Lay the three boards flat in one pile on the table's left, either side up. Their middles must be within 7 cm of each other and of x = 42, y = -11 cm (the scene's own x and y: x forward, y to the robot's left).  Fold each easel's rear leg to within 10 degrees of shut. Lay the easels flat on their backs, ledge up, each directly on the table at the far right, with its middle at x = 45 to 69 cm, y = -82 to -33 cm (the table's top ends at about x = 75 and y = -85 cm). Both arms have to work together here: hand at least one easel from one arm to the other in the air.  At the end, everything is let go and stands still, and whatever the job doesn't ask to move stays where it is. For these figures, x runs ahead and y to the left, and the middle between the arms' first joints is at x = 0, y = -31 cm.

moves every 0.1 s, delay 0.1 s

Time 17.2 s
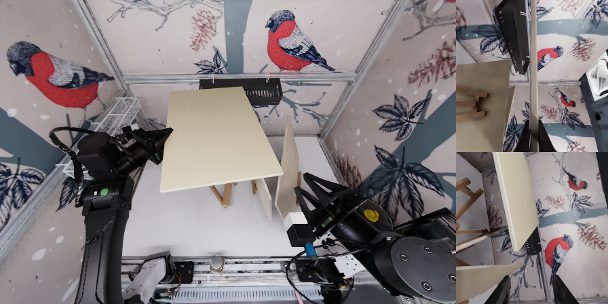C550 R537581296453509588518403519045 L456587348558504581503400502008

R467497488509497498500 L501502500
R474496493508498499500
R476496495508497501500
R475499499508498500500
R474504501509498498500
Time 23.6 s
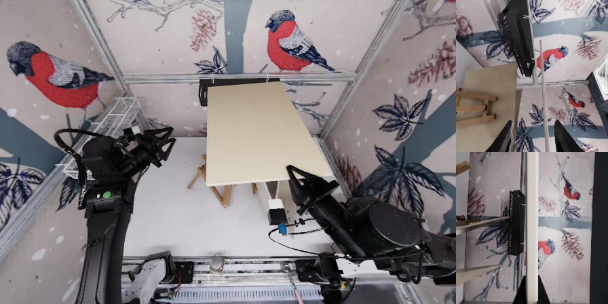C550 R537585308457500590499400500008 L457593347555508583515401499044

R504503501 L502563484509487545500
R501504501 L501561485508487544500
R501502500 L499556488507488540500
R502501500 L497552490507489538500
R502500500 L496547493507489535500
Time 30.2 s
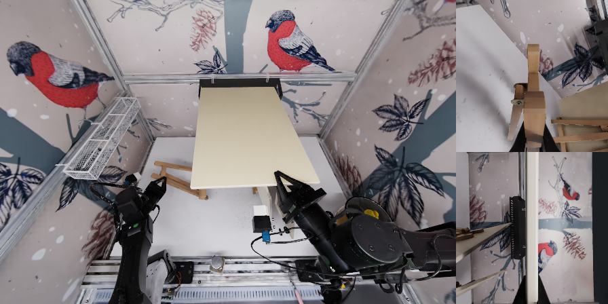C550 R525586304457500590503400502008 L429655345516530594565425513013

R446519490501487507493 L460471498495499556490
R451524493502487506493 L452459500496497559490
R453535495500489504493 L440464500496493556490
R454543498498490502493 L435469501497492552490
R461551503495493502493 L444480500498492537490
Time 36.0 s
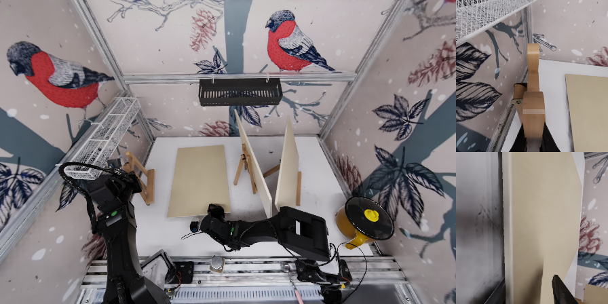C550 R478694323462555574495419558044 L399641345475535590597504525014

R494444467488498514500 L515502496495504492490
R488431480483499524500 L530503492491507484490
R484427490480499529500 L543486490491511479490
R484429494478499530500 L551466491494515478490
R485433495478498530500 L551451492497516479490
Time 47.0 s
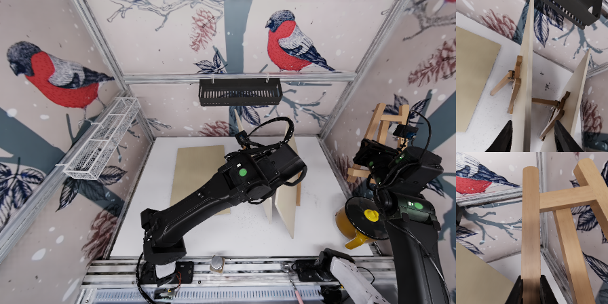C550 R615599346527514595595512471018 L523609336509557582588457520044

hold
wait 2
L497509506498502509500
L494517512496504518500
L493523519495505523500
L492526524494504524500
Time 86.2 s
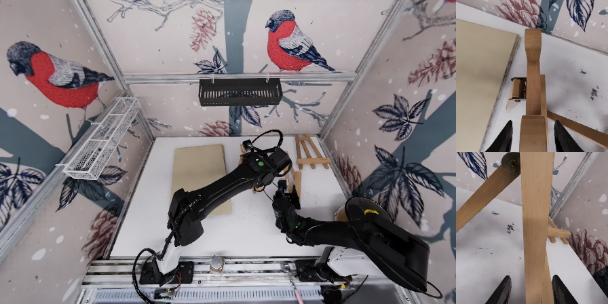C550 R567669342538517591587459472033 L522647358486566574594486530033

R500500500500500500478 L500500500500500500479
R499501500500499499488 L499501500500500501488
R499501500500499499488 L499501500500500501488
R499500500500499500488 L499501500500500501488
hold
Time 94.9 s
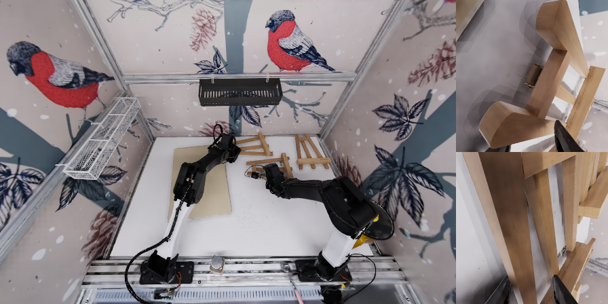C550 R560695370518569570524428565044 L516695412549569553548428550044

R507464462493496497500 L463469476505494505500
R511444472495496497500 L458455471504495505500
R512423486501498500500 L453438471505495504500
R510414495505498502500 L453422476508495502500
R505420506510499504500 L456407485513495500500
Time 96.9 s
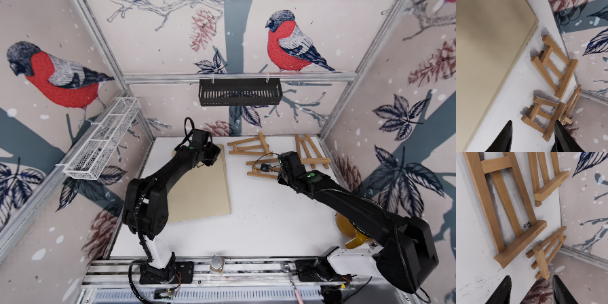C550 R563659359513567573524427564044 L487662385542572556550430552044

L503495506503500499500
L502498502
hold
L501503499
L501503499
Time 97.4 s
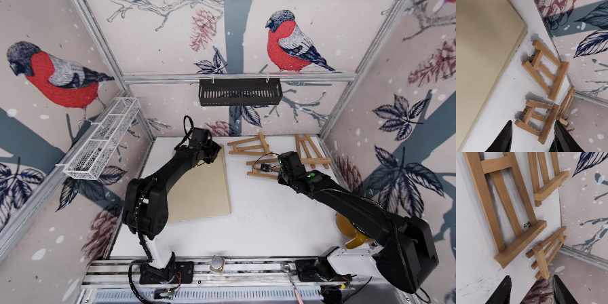C550 R564659359513567573524427564044 L488660387542568559549428549044

L501503499
L501503499
L501503499
L501503499
L501503499
L501503499
L501503499
L500503499
L500503499
L500503499
L500503499
L500503499
L500503500
L500502500
L500502500
hold
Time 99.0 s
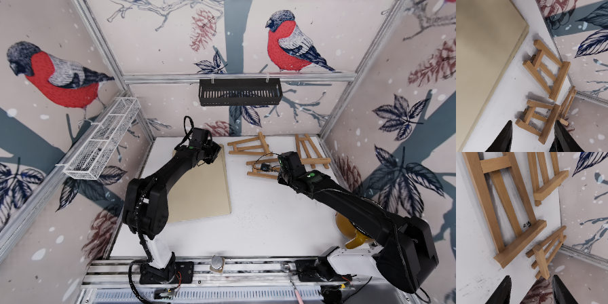C550 R564659359513567573524427563044 L488660387542569559549428549044

done
